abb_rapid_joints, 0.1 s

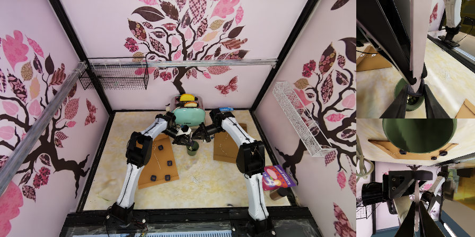R joints 18 137 125 -74 -69 91, 398 -5 186, -27 89 -35, -95 -31 -5, 9. L joints -17 139 117 -68 70 89, 397 12 131, -28 -89 -36, -95 30 2, 30. Camera -85 39 907, 65 5 -76, 8 -100 0
T_ROB_R: MoveAbsJ [18.5,137.0,124.7,-74.4,-69.5,90.9], vmax, fine, tool0;
T_ROB_R: g_MoveTo 9.1;
T_ROB_L: MoveAbsJ [-17.3,139.2,116.6,-67.7,69.7,88.7], vmax, fine, tool0;
T_ROB_L: g_MoveTo 30.2;

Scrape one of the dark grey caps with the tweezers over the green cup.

T_ROB_R: MoveAbsJ [16.5,137.5,124.4,-77.3,-77.1,91.7], vmax, fine, tool0;
T_ROB_R: g_MoveTo 0.0;
T_ROB_L: MoveAbsJ [-17.0,139.4,117.0,-67.8,69.4,89.4], vmax, fine, tool0;
T_ROB_L: g_MoveTo 20.3;
